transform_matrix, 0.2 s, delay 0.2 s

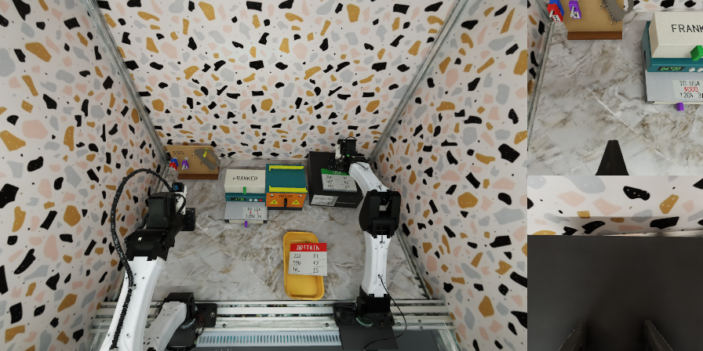R 623 -314 106, 66 -4 -75, -7 -100 0, 50. L 268 305 248, 71 0 -71, 0 -100 0, 0. Camera -100 59 905, 63 -2 -78, -1 -100 2
right matrix: 0.748 -0.073 0.659 0.623 -0.058 -0.997 -0.045 -0.314 0.661 -0.005 -0.750 0.106; gripper: 0.050
left matrix: 0.706 0.000 0.708 0.268 0.001 -1.000 -0.002 0.305 0.708 0.002 -0.706 0.248; gripper: 0.000

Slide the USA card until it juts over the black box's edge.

right matrix: 0.789 -0.081 0.609 0.584 -0.063 -0.997 -0.051 -0.314 0.611 0.002 -0.791 0.095
left matrix: 0.706 0.001 0.708 0.268 0.002 -1.000 -0.002 0.305 0.708 0.003 -0.706 0.248
